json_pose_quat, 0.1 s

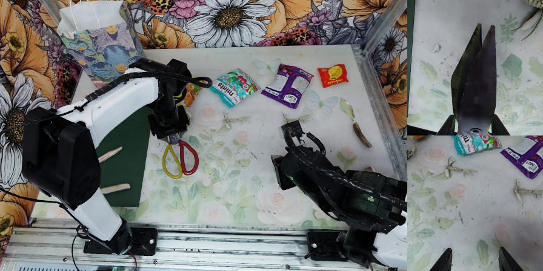R 202 -131 144, 70 20 -69, 32 -95 4, 46. L 284 167 95, -10 1 -99, 36 -93 -5, 36. Camera -20 30 702, 45 7 -89, 3 -100 -6
{"right": {"position": [0.202, -0.131, 0.144], "rotation": [0.044, -0.906, -0.156, -0.392], "gripper": 0.046}, "left": {"position": [0.284, 0.167, 0.095], "rotation": [0.015, -0.982, -0.184, 0.049], "gripper": 0.036}}

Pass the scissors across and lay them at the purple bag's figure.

{"right": {"position": [0.203, -0.098, 0.155], "rotation": [0.051, -0.892, -0.138, -0.427]}, "left": {"position": [0.293, 0.126, 0.096], "rotation": [0.007, -0.979, -0.199, 0.040], "gripper": 0.000}}
